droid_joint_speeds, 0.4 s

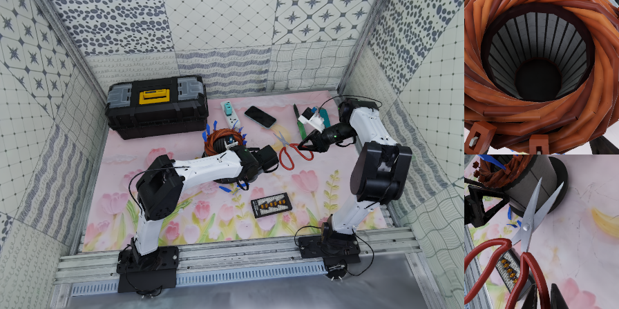R joints -14 95 77 -76 -47 -61, 306 -248 182, 12 73 -67, 73 -52 -44, 10. L joints -63 114 89 -56 -42 -78, 286 -7 120, 62 19 -76, 32 -95 2, 87. Camera -192 20 930, 54 -2 -84, -7 -100 -2

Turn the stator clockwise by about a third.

[0.00, 0.00, 0.00, 0.00, 0.00, 0.00, 1.00, 0.24, -0.74, -1.01, 1.12, 0.51, 1.47, 0.00]
